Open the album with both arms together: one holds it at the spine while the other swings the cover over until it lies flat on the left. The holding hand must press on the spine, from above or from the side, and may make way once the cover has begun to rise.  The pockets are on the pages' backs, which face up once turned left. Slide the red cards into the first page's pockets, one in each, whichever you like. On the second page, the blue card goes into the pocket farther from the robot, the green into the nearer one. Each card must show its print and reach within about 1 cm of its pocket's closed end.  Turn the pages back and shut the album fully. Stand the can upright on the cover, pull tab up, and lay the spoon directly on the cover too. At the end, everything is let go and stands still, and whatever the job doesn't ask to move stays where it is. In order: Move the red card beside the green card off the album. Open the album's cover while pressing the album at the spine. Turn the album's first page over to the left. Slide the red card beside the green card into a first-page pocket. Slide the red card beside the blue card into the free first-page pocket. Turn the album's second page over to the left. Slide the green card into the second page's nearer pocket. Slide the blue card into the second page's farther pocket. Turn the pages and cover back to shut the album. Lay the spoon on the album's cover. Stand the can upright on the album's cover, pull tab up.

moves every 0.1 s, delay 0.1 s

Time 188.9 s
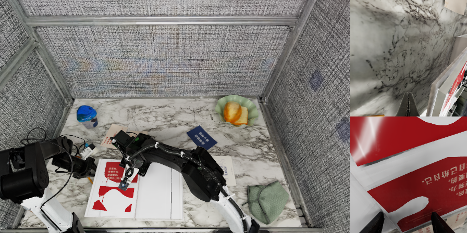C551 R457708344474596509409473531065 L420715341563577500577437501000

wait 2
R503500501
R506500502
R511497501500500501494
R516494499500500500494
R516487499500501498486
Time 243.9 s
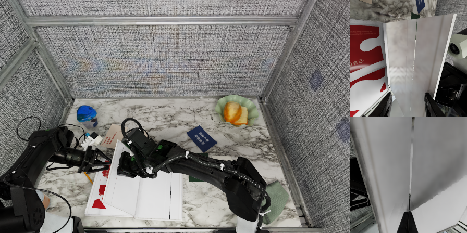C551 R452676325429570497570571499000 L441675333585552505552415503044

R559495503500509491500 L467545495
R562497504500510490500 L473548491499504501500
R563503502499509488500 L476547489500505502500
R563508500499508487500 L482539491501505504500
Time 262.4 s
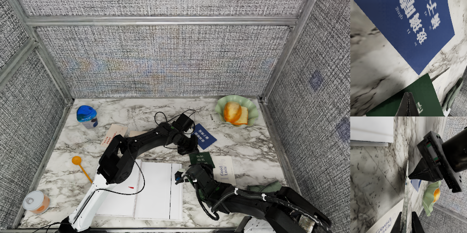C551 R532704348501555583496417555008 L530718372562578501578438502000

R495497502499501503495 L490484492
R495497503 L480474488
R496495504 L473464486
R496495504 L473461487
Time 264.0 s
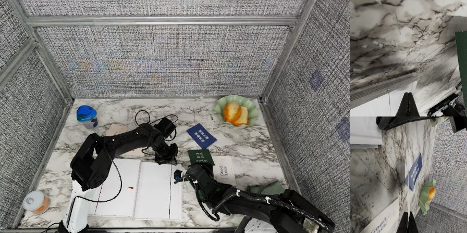C551 R531700349501551586499414551001 L503713353548587487588453510000

R498493501504500500500 L513443529517500483500
R498494501503500500500 L515445530517500483500
R499496501 L516447530517500483500
R499497501 L517448530517500483500
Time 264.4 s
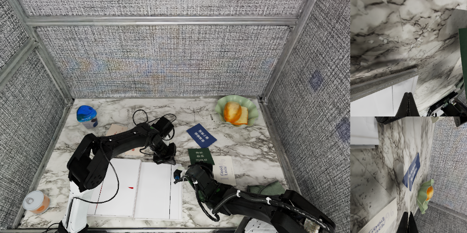C551 R531699349501550587498413550001 L502712353548587488588453509000

R499497501 L517447531517500483500
R499497501 L517450530516499484500
R499497501 L517460525514500487500
R499498500 L516473519511500490500
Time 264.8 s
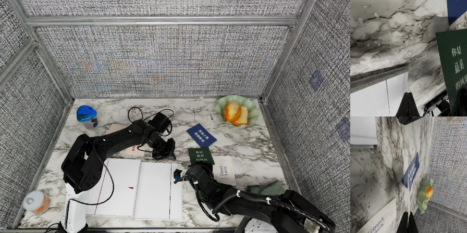C551 R531699349501549587498413549001 L502704356554584494584446507000

L513486513508500494500
L508495508504500497500
L504498505
L503499502
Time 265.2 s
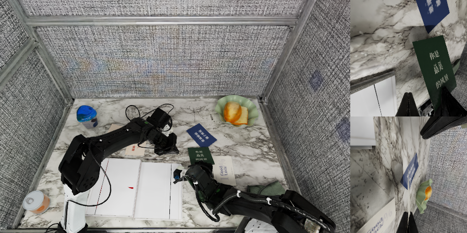C551 R530698349501548588499412548001 L505699360560580500580440503000

L501502500
L500504499
L500504499
L500504499
L500504499
L499504499
L499503499
L499503499
L499503499
R496489496501495501500 L479498492500500504500
R491477493501491501500 L460492483500500506500
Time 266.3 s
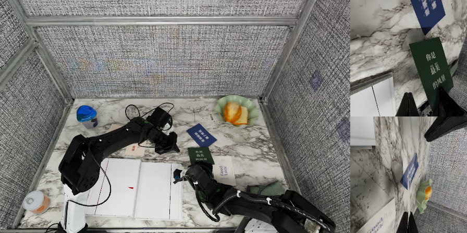C551 R530698349501548588499412548001 L506698361561580500580439502000

R480464484502480503500 L433489471500501510500
R471460476502472502500 L414483465501501513500
R464465471502465501500 L405484463502501514500
R461473469502462499500 L404491459501502516500
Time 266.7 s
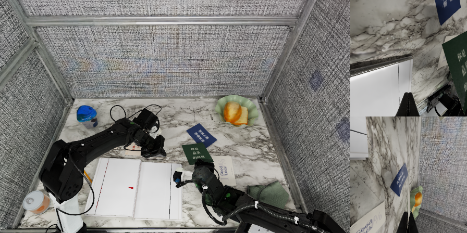C551 R526685344482541589497409541001 L488694354554584501584446503000

R459485468502460498500 L403501454499503517500
R458492467502459498500 L403506452498504518500
R457499465502458499500 L403508451498505518500
R457502463503458500500 L404509450498506518500
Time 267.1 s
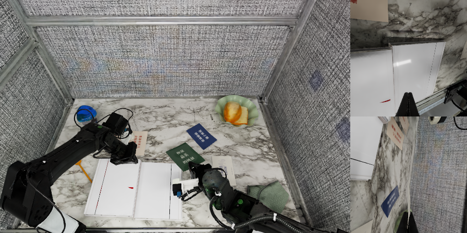C551 R516678336451536579485407534001 L459691343542591503591458504000

R456503462504457503500 L405512449497506517500
R456500462506458505500 L406515447496507517500
R456503462506457507500 L418518450495508516500
R456504461507457508500 L431519454495509514500
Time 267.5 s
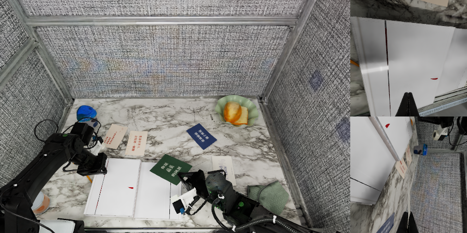C551 R505681326425534557475406524001 L429693332528596505596472506000

R461512464507460507500 L451519463495510510500
R465511466507463509500 L463518470496509508500
R471509471508469510500 L480513478497508505500
R475509476508474511500 L491508483497507503500
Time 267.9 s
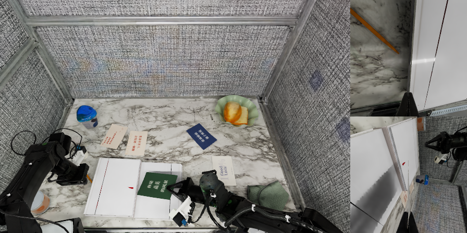C551 R495692317410535527468406515001 L413697324519598502598481503000

R481504482508480512500 L497504488498505501500
R485502487508484511500 L499504489498503501500
R490491491507489510500 L499504489497501501500
R493485495507492509500 L499504489
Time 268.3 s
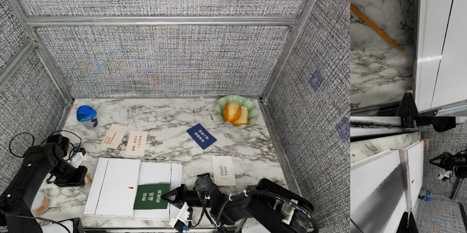C551 R491700312406531512469405508001 L411698323517599501599483499000

R496485497505495507500 L500503490
R498492497502496504500 L500502493
R499498497500497502500 L500501495
R500500497500497501500 L500500497
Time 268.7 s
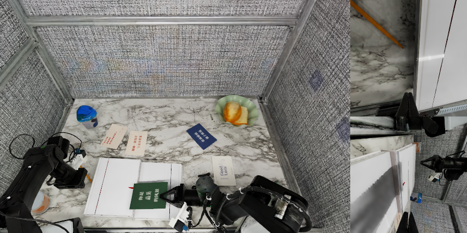C551 R489696312404524510476403502001 L411699321516599500599484499000

R500502498
R500503498
R500502499
hold
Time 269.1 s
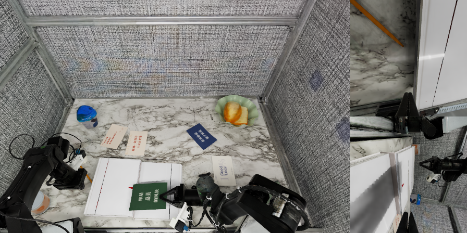C551 R489696311403523508477403502001 L411699320516599499599484499000

hold
hold
hold
R500503501 L498507499500500491500
R500504501 L496513499500499483500
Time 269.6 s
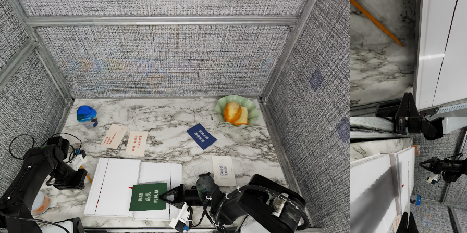C551 R489696311403524508477403502001 L411699320517599499599483499000

R500506501 L497521500500500476500
R500504501 L501525504502503473500
R499503502 L506526507505505472500
R499502502 L507525509506505472500
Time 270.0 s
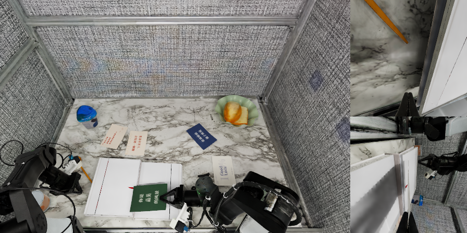C551 R489699311403525508475403503001 L408706317537593496593464506000

R499501502501500502500 L510522509507505473500
R499501502 L512519509507504476500
L512511508508503483500
R498501500 L515505508507502489500
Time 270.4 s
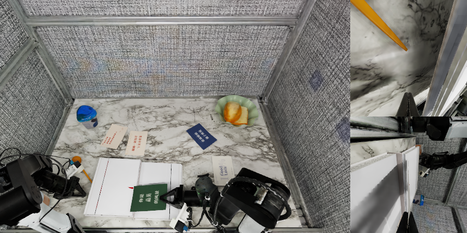C551 R489701312403525508475403503001 L409714317558581495581442504000

R498503500 L516502507506501493500
R498506500 L517501506504501495500
R498502500 L514500505503500496500
R499503499 L512498505502500497500
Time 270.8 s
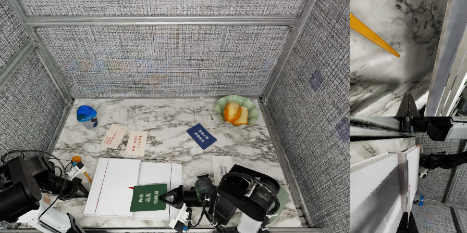C551 R488702312403523508477403502001 L413716318562578497578438501000

R499505499 L511497506502499497500
R499505499 L512497505502499498500
R499506499 L512497504501499497500
R499507499 L511497504501498497500
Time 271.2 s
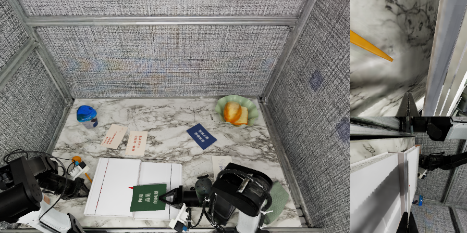C551 R488702312403522508478402501001 L415716318562578497578438500000

R498506500 L509497505501498497500
R497505500 L507497504501499497500
R497505501 L506497504501499497500
R497505501 L506497504502499497500
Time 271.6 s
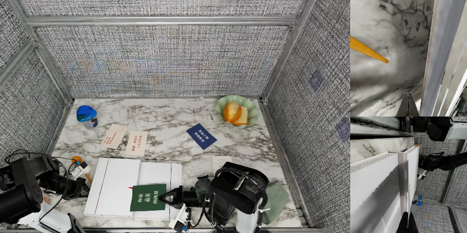C551 R488702312403521508479402500001 L416716318562578498578438500000

R497505501498501499500 L506497504502499497500
R497505501 L505497503
R498505501498501498500 L503498502
R499505500498501498500 L501499501
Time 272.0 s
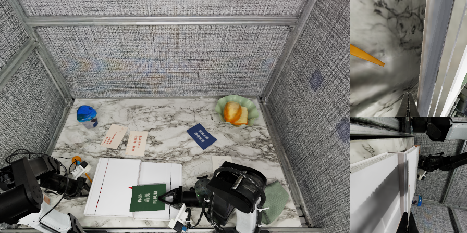C551 R487703312403521508479402500001 L417715319564577499577436500000

R500505500498501498500
R500505500498501498500
R501504500
R501505500
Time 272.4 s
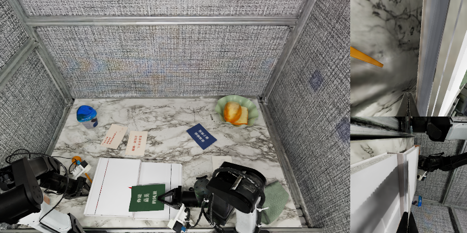C551 R487703312403521508479402500001 L417715319564577500577436500000

R502504500
R501504500
R501504500
R501504500
R501503500
R501503500
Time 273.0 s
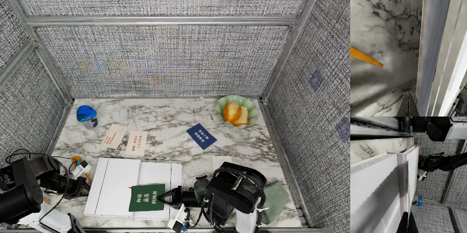C551 R487703312403521508479402501001 L417715319564577500577436500000

R501503500
R501503500
R501503500
R501503500
R501503500
R501503500
R501503500
R501503499
R501504497499499499500
R500504498499498499500
R500504499499496499500
R498504501499494499500
R495504500499492499500
R495504500499491499500
R495504499500490499500
R494504498500489499500
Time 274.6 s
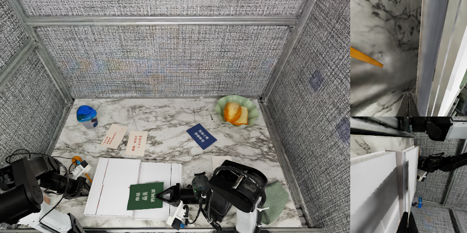C551 R485702314402521505479402500001 L417715319564577500577436500000

R494504497499489499500
R493504496499491499500
R492503494499492499500 L502499499
R493503494500493500500 L502498498
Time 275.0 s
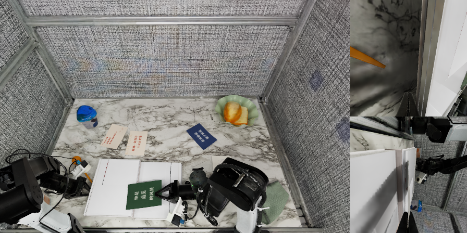C551 R484702316402522500478402499001 L417716320563578500578437499000

R495503494500494500500 L503498498
R496503494499495500500 L504497497
R496502494499495500500 L504497497498500498500
R496502493499495500500 L504497497
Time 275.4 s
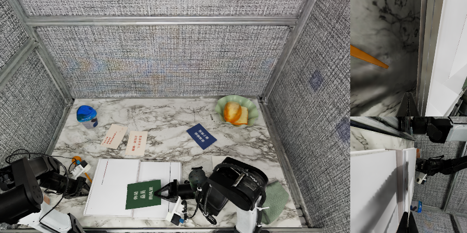C551 R483702316402522499478402499001 L416716320562578500578438499000

R496502493499495500500 L504497498
R497502494499495500500 L504497498
R497502494499495500500 L504497498
R497502493499495500500 L504497498
R497502493499495500500 L504497498
R497502494499495500500 L504497498
R497502494499495500500 L504498498
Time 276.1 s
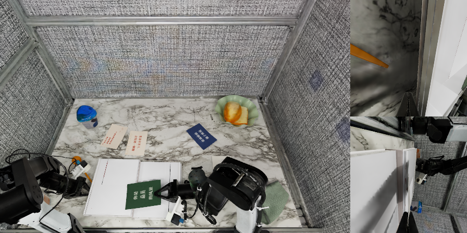C551 R483703316402522499478402499001 L416716320562578500578438499000

R497502494499495500500 L504498498
R497502493499495500500 L504498498
R497502494499496500500 L504498498
R497502494499496500500 L504498498
R497502494499496500500 L504498498
R497502494499496500500 L504498498
R497502494499496500500 L504498498
R497502494499496500500 L504498498
R499502493500497500500 L503498498
R501502492500499500500 L504498498
R503502491499500500500 L503498498
R505502490499501500500 L503498499
R506502490499502500500 L502499500
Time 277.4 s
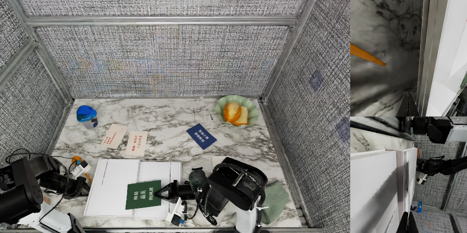C551 R483703316402522500478402498001 L417715319563578498578437500000

R506502491 L500500502
R505502492 L498502503
R504502493 L497503504503499502500
R503502494 L495504504503500503500
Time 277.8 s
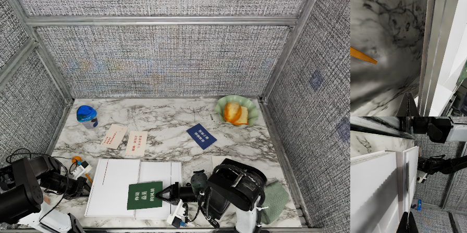C551 R484703315402521503479402498001 L418714318566575497575434501000

R503502494 L495504504502500503500
R502502494 L495505503502500503500
R502502494 L495505503502500503500
R502502494 L495505503502500503500
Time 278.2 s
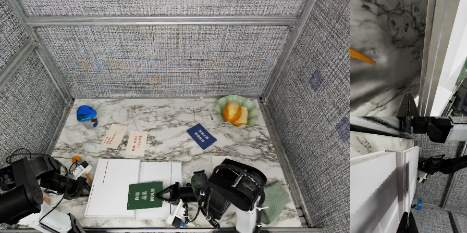C551 R485703315402521503479402498001 L418714319566575498575434501000

R502501495 L495504503501500503500
R501501496 L495503503
R500501496 L496502502
R500500497 L496502501
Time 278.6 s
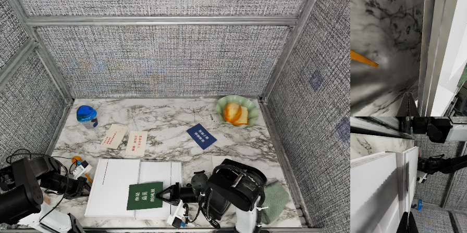C551 R485703314402521503479402499001 L418715319565576499576435500000

R500500497 L497501500
R500500498 L497501500
R500500498 L497501499
L498500500
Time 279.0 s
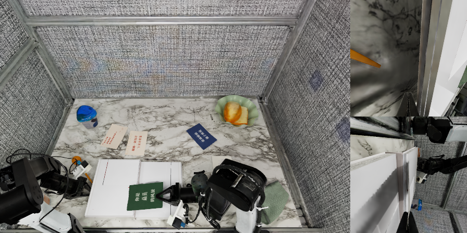C551 R485703314402521502479402499001 L418715319564577499577436500000

hold
hold
hold
hold
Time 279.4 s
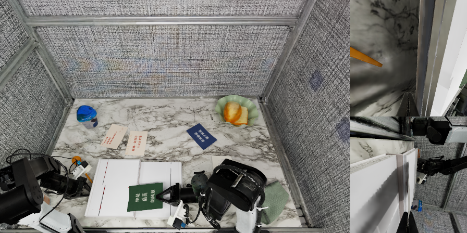C551 R485703313402521501479402500001 L417715319564577499577436500000

hold
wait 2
R501501499 L501500497500499499500
R501500498500501499500 L502500495500497499500
R501500498 L503500493500497499500
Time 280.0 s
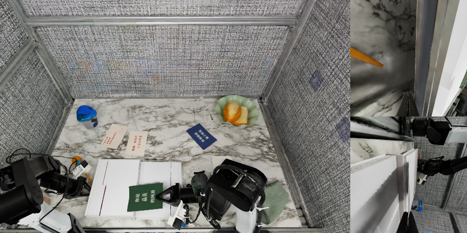C551 R485703313402521501479402500001 L417715319563577499577437500000

R501500498 L503500492500496499500
L503500493500497499500
R500501502 L503500495
R500501503 L503500496
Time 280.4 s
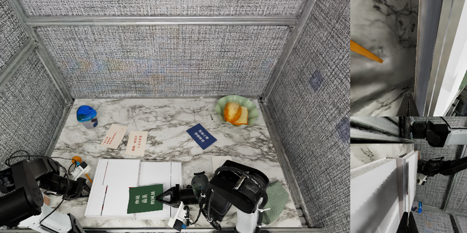C551 R485702312402522500478402500001 L417715318563577500577437502000

R500501503 L503500497
R500501503 L503500497
R500501503 L502500497
R500501503 L502500498
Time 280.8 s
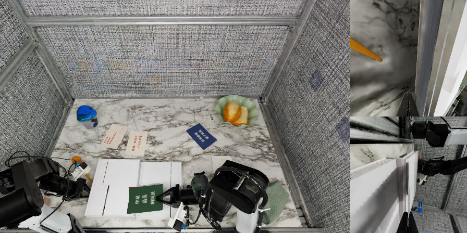C551 R485702312402522500478402500001 L417715318563577501577437502000

R500501502 L502500499
R500501502
R500501502
R501501502
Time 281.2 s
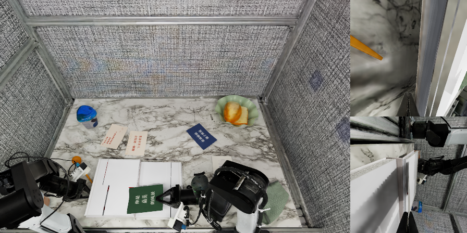C551 R485702311402522500478402500001 L418715317564577501577436503000

R501501502
R501501502
R501501503
R501501504
R501501505
R501501504
R500501504
R500501505
R500501505
R500501504
R500501504
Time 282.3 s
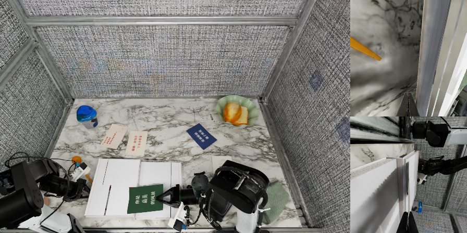C551 R485703312402522500478402500001 L418715318564577501577436503000

R500501504
R500501504
R500501504
R500501503
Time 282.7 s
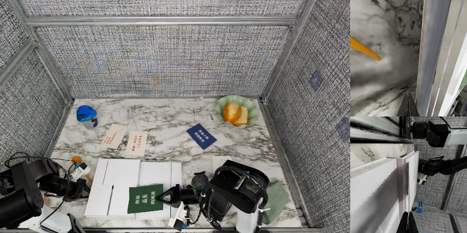C551 R485703312402522500478402499001 L418715318564577501577436503000

R500501503
R500501502
R500501502
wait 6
R499501502
R499501502
R498501502
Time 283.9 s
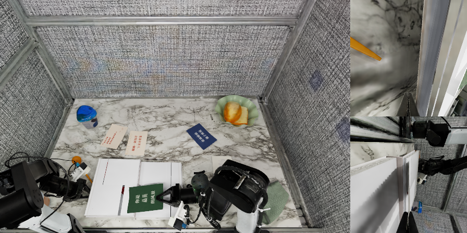C551 R485703312402522500478402499001 L418715318564577501577436503000

R497501501
R496501500
R495501500
R494500499
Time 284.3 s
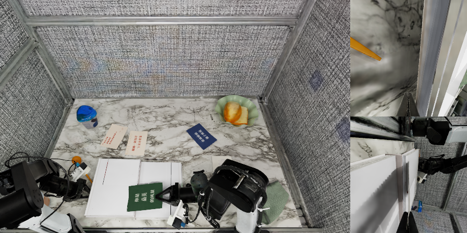C551 R484703314402522501478402499001 L418715318564577501577436503000

R494500499
R495500498
R496500498
R498499498
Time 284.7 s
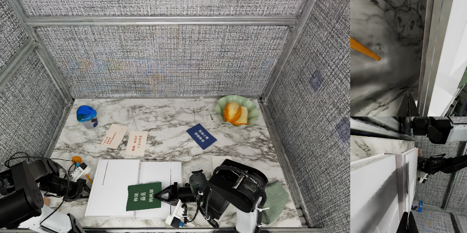C551 R483703314403522501478403500001 L418715318564577502577436503000

R498500498
R498500498
R498500498
R499500499
R499499499
